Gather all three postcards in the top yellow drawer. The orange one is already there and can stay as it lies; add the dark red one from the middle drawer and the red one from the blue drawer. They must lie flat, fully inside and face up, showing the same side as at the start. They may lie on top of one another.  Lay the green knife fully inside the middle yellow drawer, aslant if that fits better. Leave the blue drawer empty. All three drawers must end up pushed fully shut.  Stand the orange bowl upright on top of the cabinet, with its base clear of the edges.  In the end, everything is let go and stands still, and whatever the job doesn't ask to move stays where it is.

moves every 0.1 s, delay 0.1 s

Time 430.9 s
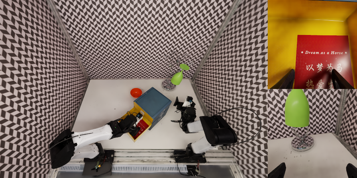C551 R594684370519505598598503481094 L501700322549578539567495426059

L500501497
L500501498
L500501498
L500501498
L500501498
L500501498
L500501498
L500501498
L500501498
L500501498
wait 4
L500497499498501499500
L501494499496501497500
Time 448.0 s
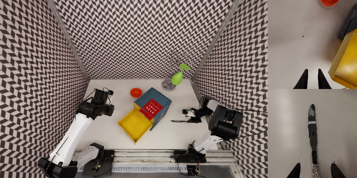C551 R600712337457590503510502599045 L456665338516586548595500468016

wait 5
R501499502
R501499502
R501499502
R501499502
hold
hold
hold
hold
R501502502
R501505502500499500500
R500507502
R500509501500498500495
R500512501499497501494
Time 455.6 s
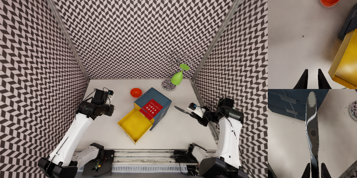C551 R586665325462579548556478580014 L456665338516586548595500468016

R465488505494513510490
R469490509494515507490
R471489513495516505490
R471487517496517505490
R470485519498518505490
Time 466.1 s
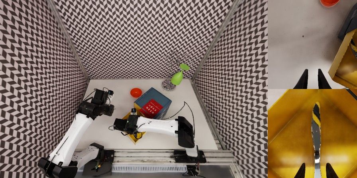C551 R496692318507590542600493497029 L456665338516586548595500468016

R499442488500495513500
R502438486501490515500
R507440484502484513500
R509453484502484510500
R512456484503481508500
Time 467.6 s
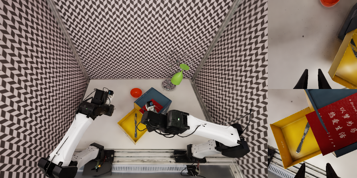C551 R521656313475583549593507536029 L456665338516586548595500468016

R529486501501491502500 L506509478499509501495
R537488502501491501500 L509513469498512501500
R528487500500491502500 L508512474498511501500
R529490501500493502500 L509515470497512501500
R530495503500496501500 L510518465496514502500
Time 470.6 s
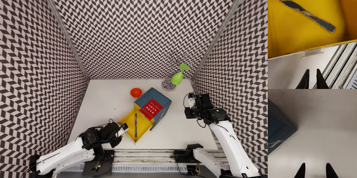C551 R585669333500586552600497504029 L474692301544585528554500416011

R491491507507496505500
R491490506507496505500
R491489506507496505500
R491489506507496505500
R492490505506497504500
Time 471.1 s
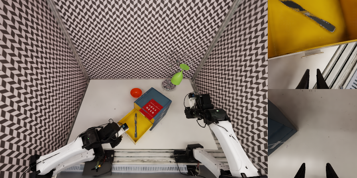C551 R584668334498584554600499506029 L474692301544585528554500416011

R495493503504498503500
R497496502
R498498501
hold
hold
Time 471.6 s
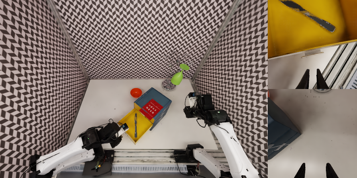C551 R583667334494582557600502508029 L474692301544585528554500416011

hold
L510501510504499494500
L521501520508498488500
L529500528512498483500
L535494533514498480500
L538489535516498478500
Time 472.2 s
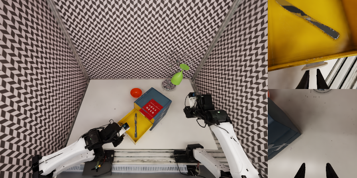C551 R583667334494582557600502508029 L478696306550579534556500417011

L540485535517499478500
L538484533516499479500
L536483532516499479500
L533481531515499480500
L531480530515499480500
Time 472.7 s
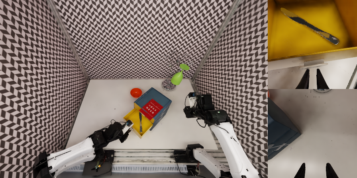C551 R583667334494582557600502508029 L488698314562565545558500419011

L530478528515499481500
L528478527515499481500
L526477525514499482500
L525476525514499482500
L523475524514499483500
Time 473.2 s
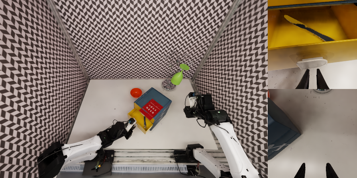C551 R583666335494582557600502508029 L497700322569551552560500420011

L522474523514499482500
L521473522514499483500
L520473522514499483500
L516472518512499486500
L514472516511499487500
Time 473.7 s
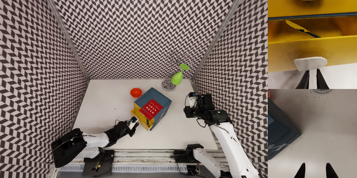C551 R583666334494582557600502508029 L503701327573539556561500421011

L512473515511500488500
L512477515510500489500
L509481513508500492500
L509481512508500492500
L510481512508500492500
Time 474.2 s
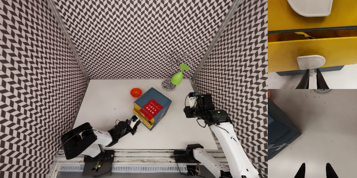C551 R583667334494582557600502508029 L506698330575530558561499421011

L511484513507500493500
L510484513507500493500
L509481512507500493500
L507482510506501494500
L506483508506501495500
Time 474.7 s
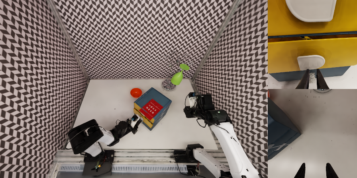C551 R583667334494582557600502508029 L508698332576527559561499421011

L505485508505501496500
L505486507505501496500
L505487507504500497500
L504489505504500497500
L503493503
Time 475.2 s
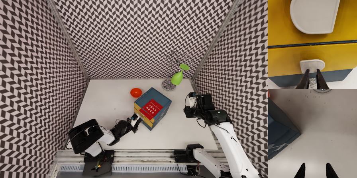C551 R583667334494582557600502508029 L509695333577522560561500421011

L501497502
L501497501
L500498501
L500498501
L500498501
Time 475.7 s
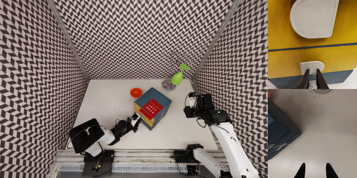C551 R583667334494582557600502508029 L509694333577522560561500421011

L500498501
hold
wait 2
L494500495498500502500
L488501489495500505500
L485506485492499509509
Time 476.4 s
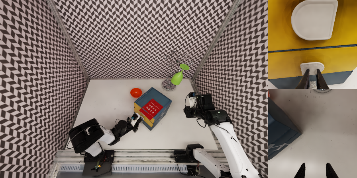C551 R583667334494582557600502508029 L509693333578520560561500421011

L482519482488498514509
L483541481483497520523
L483553481481496523518
L487561485481495521517
L489563490484493518508
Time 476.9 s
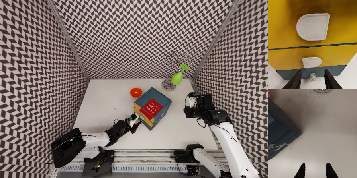C551 R583667334494582557600502508029 L505694329573533560563501422040

L491550493488494513505
L494542496492494509506
L497529500496494503506
L499528500496495502500
L502520502499496500500
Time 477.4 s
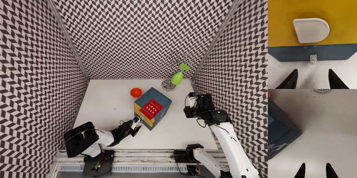C551 R583667334494582557600502508029 L504709329565547560567502426049

L506508505502498497500
L508503506503498495500
L507501505502499496500
L506499504502499496495
L505500503502499497495
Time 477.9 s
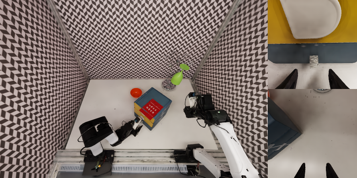C551 R583667334494582557600502508029 L507712332566543562568501427048

L504504502502500498500
L503506502501500499500
L502505502
L500504501
L498505498
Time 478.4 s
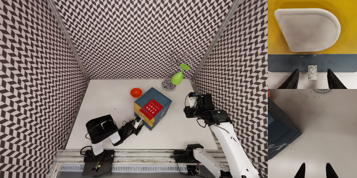C551 R583667334494582557600502508029 L510711334567537564569500427045

L496509496499500503500
L495511495498500504500
L495512495498500504500
L495510495498500504500
L495510495498500503500
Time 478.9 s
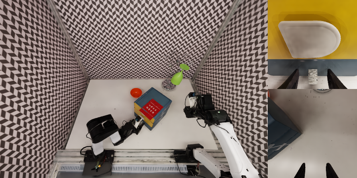C551 R583667334494582557600502508029 L510711334568537564569500427045

L495508496498500503500
L496506498498499502500
L498503499
hold
hold
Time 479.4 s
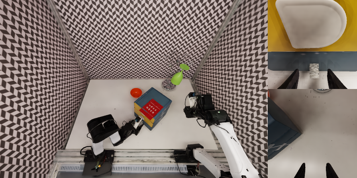C551 R583667334494582557600502508029 L509713334566539564569501428045

hold
hold
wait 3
L501499500500500500495
L501499500500500500495
L501499500500500500495
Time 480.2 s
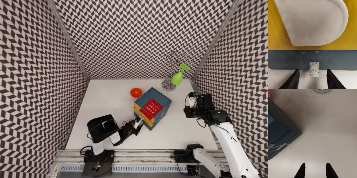C551 R583667334494582557600502508029 L509713334566540564569501428042

L501498500501500499495
L501497501501500499495
L501497501501500499495
L501497501501500499495
L501497501501500499495
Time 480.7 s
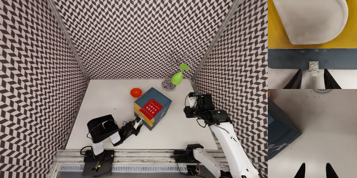C551 R583667334494582557600502508029 L509714333566541564569501428033

L501497501501500499495
L501497501501500499495
L501498501501500499495
L500498501501500500495
L500499500500500500495
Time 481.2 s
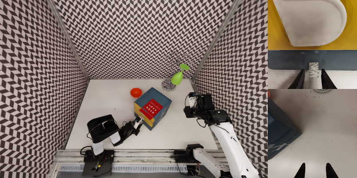C551 R583667334494582557600502508030 L509713334566540564569501428025

L500500500500500500495
L500500500500500500495
L500501500500501501495
L500501500500500501495
L499501501500500500495
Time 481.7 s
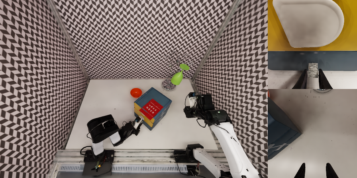C551 R583667334494582557600502508030 L509713333566539564569500428017

L499501501500500500495
L499500501500500500495
L494501492500500500508
L488500485
L483501482498500503500
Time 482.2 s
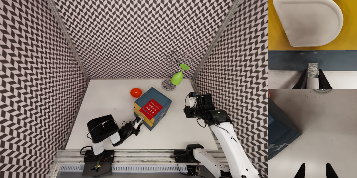C551 R583667334494582557600502508030 L508713332566539564569500428017

L483501482496500505500
L485501484494500506500
L486501485493500506500
L488502485493500506500
L488503486492500507500
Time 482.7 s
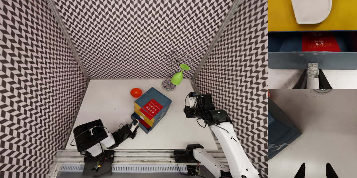C551 R583667334494582557600502508030 L501712326563547561569501428017

L487505485492500507500
L486506484491500508500
L486506484492500508500
L486506484491500508500
L486505484491500508500
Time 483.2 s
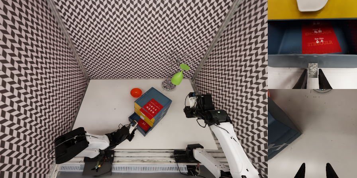C551 R583667334494582557600502508030 L496712321559557557569501428017

L486504484491500508500
L486504483491500509500
L486504483490500509500
L484504482490500510500
L483504481489500510500
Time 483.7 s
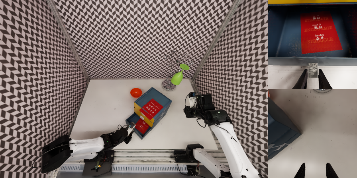C551 R583667334494582557600502508030 L490712315554566552569501428017

L481504479489500511500
L481504479488500512500
L485504483490500510500
L486504484491500509500
L486504485492500508500
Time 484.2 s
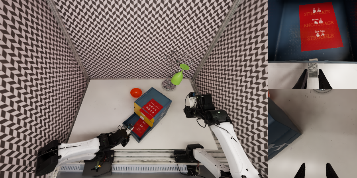C551 R583667334494582557600502508030 L485712310547575546569501428017

L486504484492500508500
L487504485492500507500
L489504488493500506500
L490502489494500505500
L491502489495500504500
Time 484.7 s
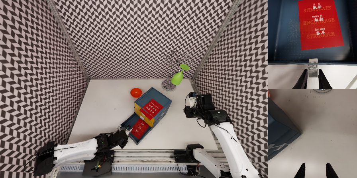C551 R583667334494582557600502508030 L481712307544579543569500428017

L490502488496500504500
L490502489497500503500
L492502492497500503500
L495502494497500502500
L497502496498500502521
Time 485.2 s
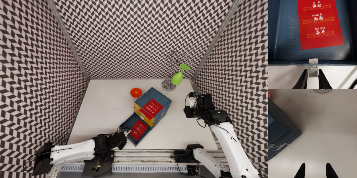C551 R583667334494582557600502508030 L479712304543580542569500428017

L497502496498500502521
L497502497498500502512
L497502497
L497501498
L499501498
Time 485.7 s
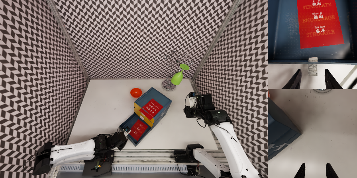C551 R583667334494582557600502508030 L478713304542581541569501428037

hold
hold
L501498500
L501498500
hold
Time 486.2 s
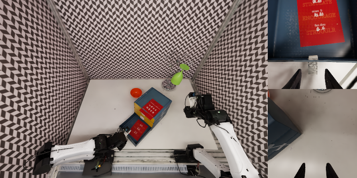C551 R583667334494582557600502508030 L478713303541582540569500428037

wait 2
L495489495
L490478491
L490463494501500499509
L490455501501498501509
L496464514500497503511
